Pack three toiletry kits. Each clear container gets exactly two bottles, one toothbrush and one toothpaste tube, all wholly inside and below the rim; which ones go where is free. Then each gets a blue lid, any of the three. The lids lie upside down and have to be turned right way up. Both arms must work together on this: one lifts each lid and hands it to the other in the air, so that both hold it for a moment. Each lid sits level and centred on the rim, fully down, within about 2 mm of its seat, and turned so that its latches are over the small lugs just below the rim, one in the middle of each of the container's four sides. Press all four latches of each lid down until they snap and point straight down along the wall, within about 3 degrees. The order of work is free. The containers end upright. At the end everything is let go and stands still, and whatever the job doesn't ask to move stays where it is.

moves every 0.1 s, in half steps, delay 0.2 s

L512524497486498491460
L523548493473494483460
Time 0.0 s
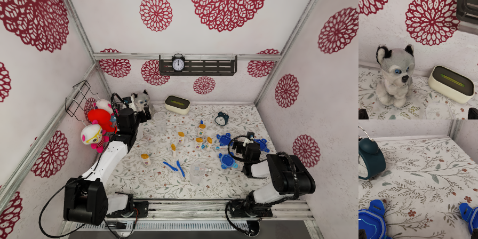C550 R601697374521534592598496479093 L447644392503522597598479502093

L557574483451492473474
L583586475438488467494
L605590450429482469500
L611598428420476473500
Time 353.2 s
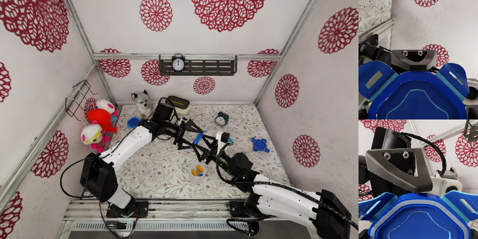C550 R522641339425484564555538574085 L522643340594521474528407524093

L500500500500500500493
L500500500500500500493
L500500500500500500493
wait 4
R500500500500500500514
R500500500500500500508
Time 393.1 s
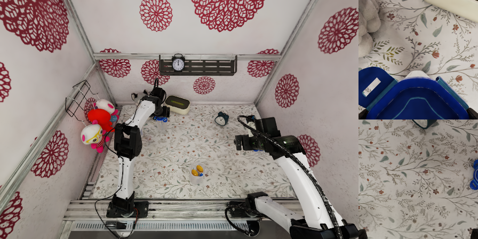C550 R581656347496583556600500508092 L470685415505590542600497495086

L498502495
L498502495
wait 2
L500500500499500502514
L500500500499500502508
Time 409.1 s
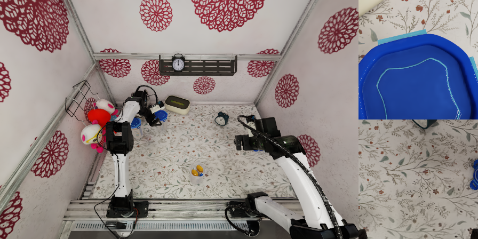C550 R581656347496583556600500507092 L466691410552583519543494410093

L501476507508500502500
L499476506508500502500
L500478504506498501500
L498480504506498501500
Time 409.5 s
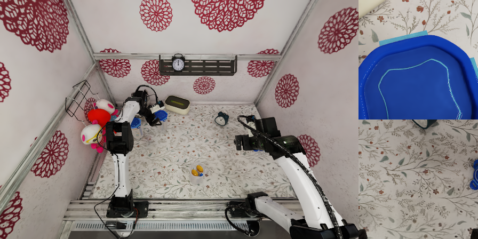C550 R581656347496583556600500507092 L466691410552583520543495410093

L498486504
hold
L498508499
L501510498
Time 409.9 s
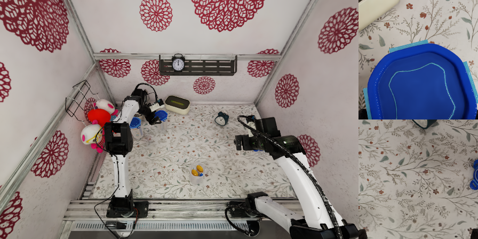C550 R581656347496583556600500507092 L466687411552582524543499410093

L501510498
L501510498
L498510499
L498508499
L501508498
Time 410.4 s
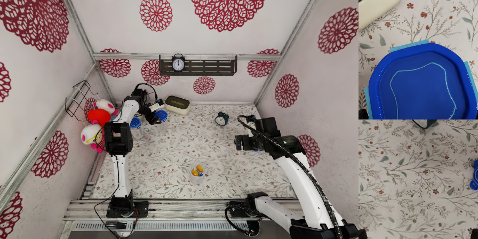C550 R581656347496583556600500507092 L466687411552582524543499410093

L501508498
L501508498
L500504500
L500504500
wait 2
L502504501500502500495
L502504501500502500495
L501504503500500500490
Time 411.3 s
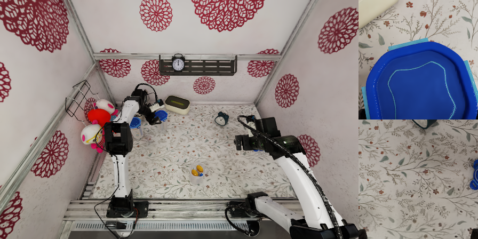C550 R581656347496583556600500507092 L466687411552582523543498410092

L499504502500500500490
L499506502500500500490
L500508500500500500490
L501510498500500500495
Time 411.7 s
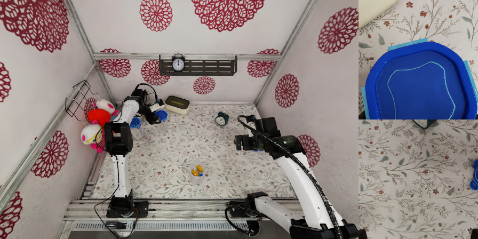C550 R581656347496583556600500507092 L466687411552582523543498410083

L501512498500500500490
L499512497500500500495
L497510496499500502495
L497510496498500504495
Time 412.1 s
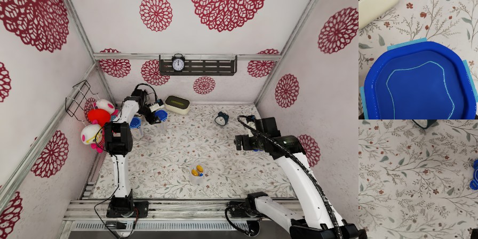C550 R581656347496583556600500507092 L466687411553582524543498410081

L497510496498500504505
L497510496
L497510496
L497510496
L497510496
L497510496498500504514
L497510496498500504513
L497508496498500504509
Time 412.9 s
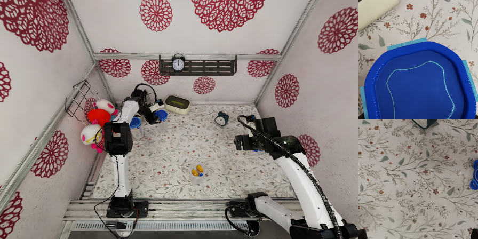C550 R581656347496583556600500507092 L466688411553581524543498410083

L500496500
R507504512497498496500 L504490497498502499500
R515508525494498495500 L505486494
R538520555485500491500 L506474492496502498500
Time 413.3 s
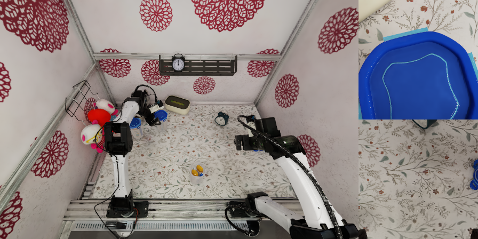C550 R581656347496583556600500507092 L465690410551583523544498410093

R554524578481502489500 L509462491495502497500
R582546598472504489500 L508446493
R599562604468504492500 L508442493
R614572596469504494500 L506448492
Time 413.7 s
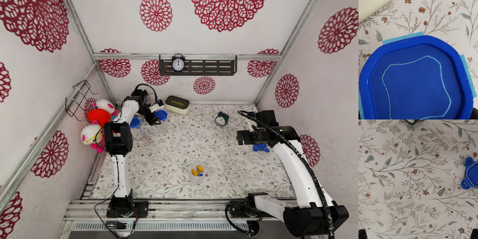C550 R588661355502588547600496503092 L466686410551583522544497410093

R618578587472502498500 L505452494496500498500
R620590565472502502500 L501456494496494498500
R621596552473502505500 L498456495498488499500
R610592534476502509500 L494444489500476500500
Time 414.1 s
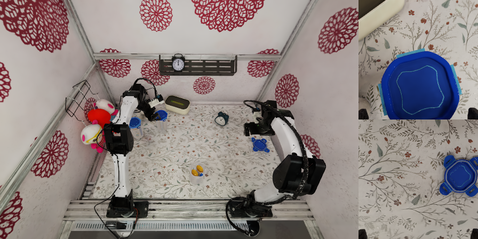C550 R608675370507596527600494496092 L466678411551583524544499410093

R599588524481502509500 L491426482504464500500
R574570513485502508500 L484400459512452499500
R557556507488500507500 L481372447520442496500
R536540504492500507500 L475366431526436492500
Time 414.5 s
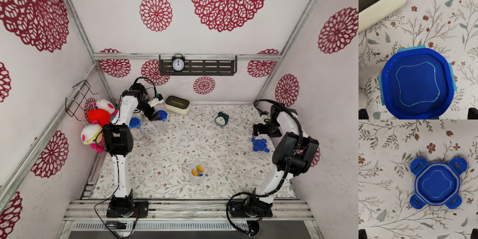C550 R628691376505599513599496490092 L465676409547585525553496415093

R524530500494498508500 L473374426530432488500
R514522498495498506500 L470406413527432484500
R507518499495498506500 L468426408527432480500
R500512500496498505500 L469448415525440479500
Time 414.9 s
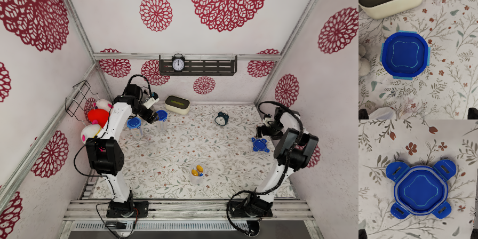C550 R635697376503600509599498488092 L462662393538582543574501433093

R498510499496498505500 L473460426525448481500
R497508496497498505500 L480470449520464485500
R497508496497498505500 L488480464516478490500
R495508496496498505500 L493480486512488493500
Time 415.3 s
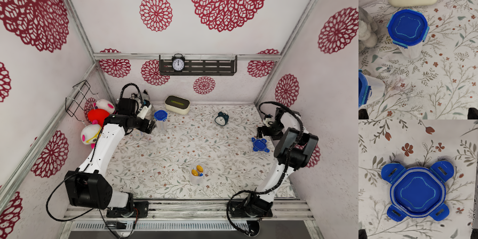C550 R636698377503600509599498488092 L458658376530576557589499454093

R495508496496498505500 L496478498511492494500
R495508496496500505500 L497474505511494496500
R495504496 L499472506512496497500
R497502496 L500474504512496497500
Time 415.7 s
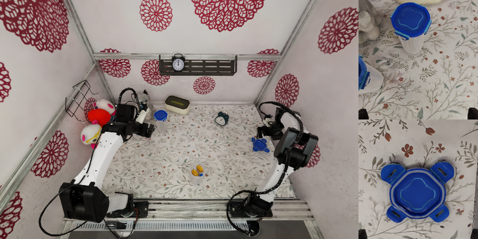C550 R636699377503600509599498489092 L457659372528575560591498460093

L500474504511496496500
L498476504510498498500
L498482504507498499500
L498490504
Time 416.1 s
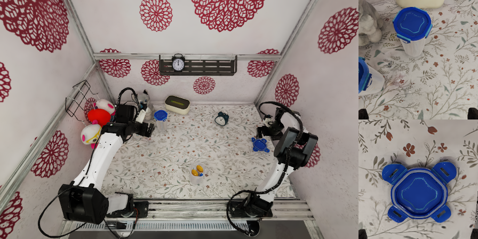C550 R636699377501600508599500489092 L457657372528573562592498461093

L499494502
hold
hold
hold
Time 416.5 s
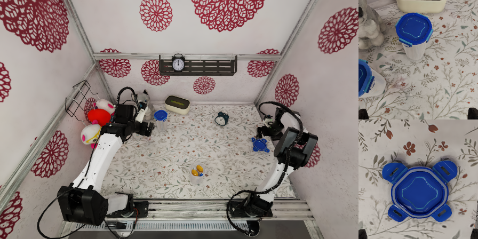C550 R636699377501600508599500489092 L457656372528572564592499461093

R502506505503500499500
R506510511505500498500
R507528514
R508544515505500498500
R505564509
R503574504500498500500
R500568500
R500558500500498500500
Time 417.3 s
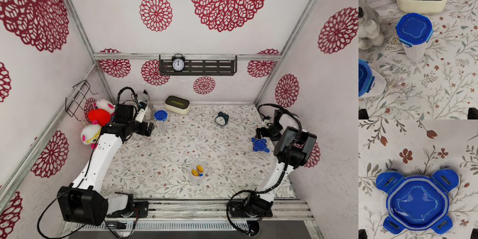C550 R637703378502600509599499489092 L457656372528571564592499461093

R497542496500498500500
R498532495498500499500
R496522494
R496516494
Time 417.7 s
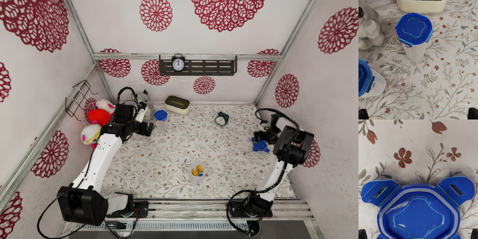C550 R637713378501600507599500489092 L457656372528571564592499461093

R496514494
R496512494
R497512492
R496510494
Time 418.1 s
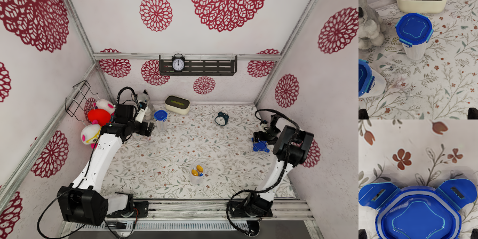C550 R637714378501600508599500489092 L457656372528571564592499461093

R499506497
hold
hold
hold
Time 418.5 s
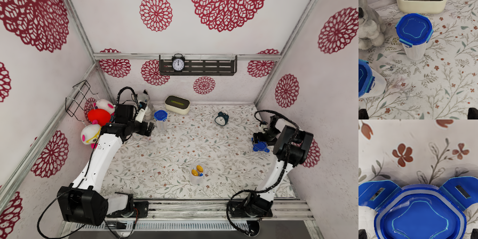C550 R636715377500600507599500489092 L457656372528571564592499461093

hold
hold
hold
R500502500
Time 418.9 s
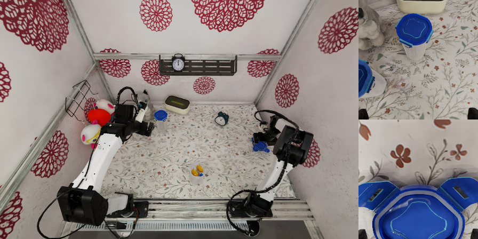C550 R636715377501600507599500489092 L457656372528571564592499461093

R499502502
R501506503502498501500
R500510504
R500512504
R497514505
R496510503
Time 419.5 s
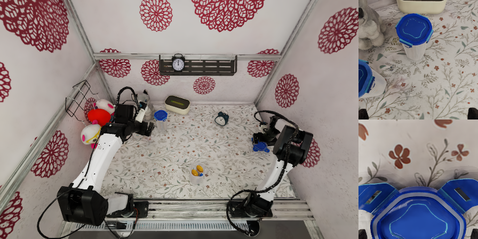C550 R636716377501600507599500489092 L457656372528571564592499461093

R497506501
hold
hold
R500496504
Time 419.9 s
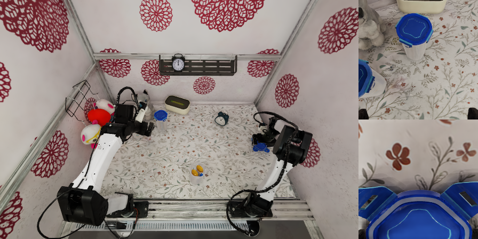C550 R636718376501600506599500489092 L457656372528571564592499461093

R500496504
R498496504
R498496504
R499496502
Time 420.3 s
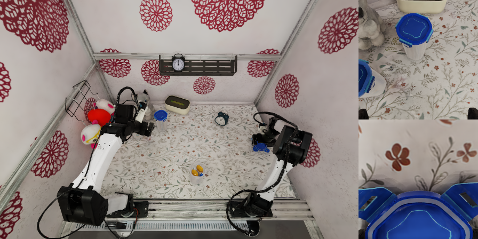C550 R636718376501600507599500489092 L457656372528571564592499461093

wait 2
R499498502
R499498502
hold
R499498502500500500485
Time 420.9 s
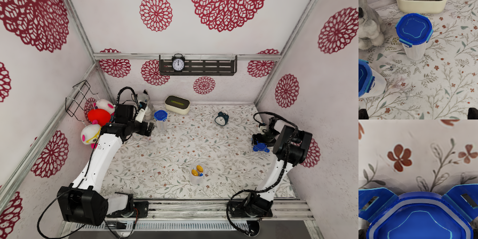C550 R636718377501600507599500490092 L457656372528571564592499461093

R500498500500500500485
R500498500500500500491
R500498500500500500493
R500498500500500500493
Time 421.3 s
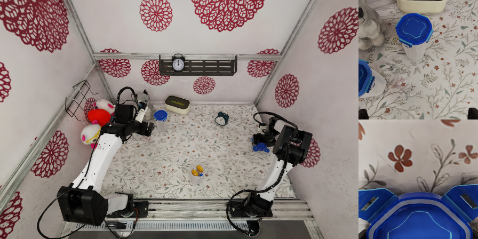C550 R636718377501600507599500490085 L457656372528571564592499461093

R500498500500500500493
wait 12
R497490496497500501490 L520500494491500482500
R495482491495500502490 L539500487483498466500
R495462491 L576498474465496442500
R497442492495502502490 L604502463450496423500
R495426497500502500490 L628498448428496409500
R491412505505502498490 L638496437412496401500
